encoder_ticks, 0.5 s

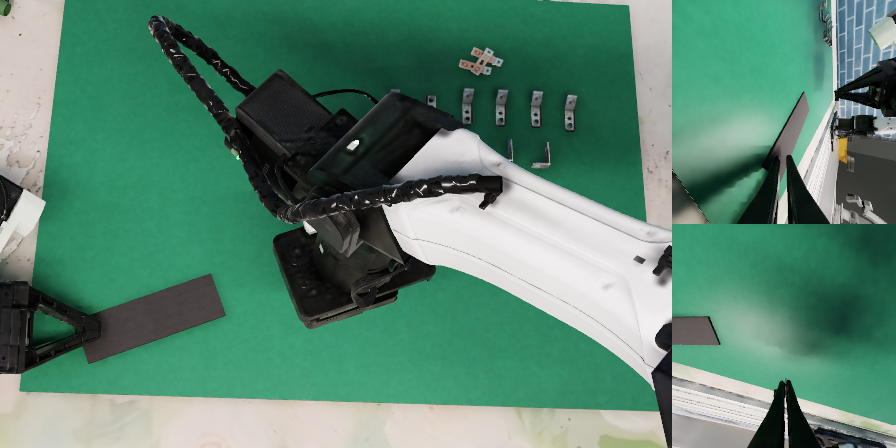R joints 46 103 71 -58 -3 26, 216 -73 53, -4 3 -100, 32 -95 -4, 1. L joints -9 88 19 3 55 -15, 199 132 19, 9 -85 -52, -19 -53 83, 6. Camera 1 -3 854, 32 -8 -94, -4 -100 7
2571,3219,2855,1386,2018,2350,1,1946,3050,2267,2085,2674,1882,6

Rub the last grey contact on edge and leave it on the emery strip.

2676,3432,3120,1364,2011,2548,0,1943,3059,2250,2056,2622,1882,7
